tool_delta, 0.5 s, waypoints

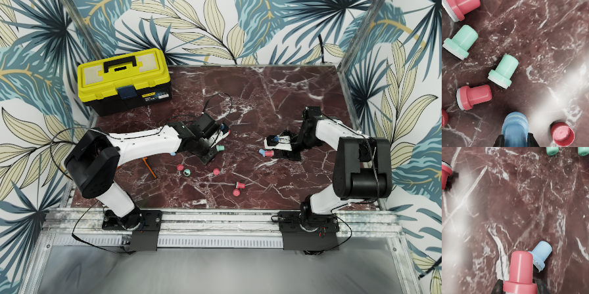R 183 816 394, -64 77 4, -5 -9 100, 24. L -57 816 397, 26 93 24, 65 1 -76, 17. Camera 879, -2 89 46, 100 2 0

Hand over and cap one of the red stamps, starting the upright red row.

R562512497484524501476 L489500518499493500515
